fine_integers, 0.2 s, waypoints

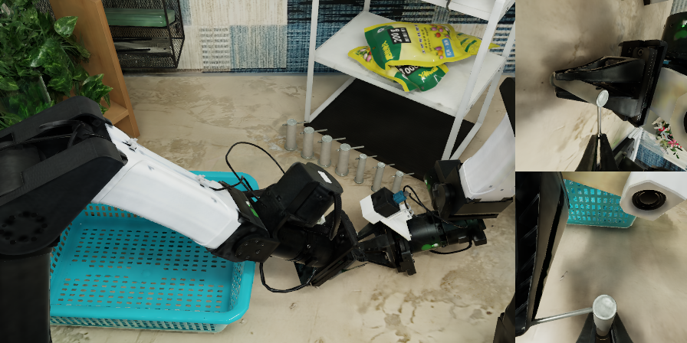R 246 -131 21, -4 94 -34, 100 5 1, 13. L 199 -132 66, 23 -72 -65, 13 -64 76, 5. Camera -244 0 713, 69 2 -72, 2 -100 -2
24633,-13100,2116,-14116,-15032,-10037,1301,19860,-13180,6579,22709,2699,1941,509

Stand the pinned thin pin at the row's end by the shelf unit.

24440,-13200,1929,-14259,-15057,-9860,0,19886,-13168,6579,22708,2706,1946,0
